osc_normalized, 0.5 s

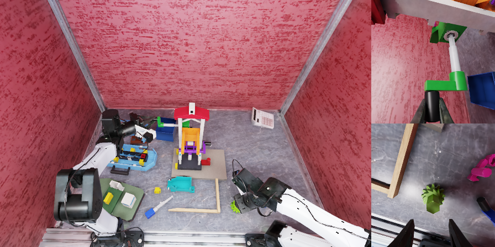R 133 -196 96, 19 7 -98, 36 -93 0, 45. L 432 193 265, 61 -78 -16, -24 1 -97, 18. Camera -122 37 898, 65 1 -76, 2 -100 1

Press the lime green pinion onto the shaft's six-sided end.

[0.000, 0.000, 0.000, 0.000, 0.000, 0.000, 0.07, -0.006, -0.079, -0.002, 0.000, 0.000, 0.000, 1.00]
